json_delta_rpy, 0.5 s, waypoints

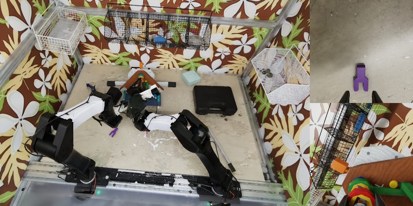R 418 100 224, 99 -10 10, 4 -45 -89, 31. L 249 226 64, 6 -3 -100, -49 -87 0, 29. Camera -158 2 876, 57 2 -82, 8 -100 3

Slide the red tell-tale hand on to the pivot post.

{"right": {"position": {"x": 6.4, "y": 0.7, "z": 0.4}, "rotation": {"roll": 0.0, "pitch": -0.1, "yaw": -0.1}, "grip": 0.00}, "left": {"grip": 0.30}}
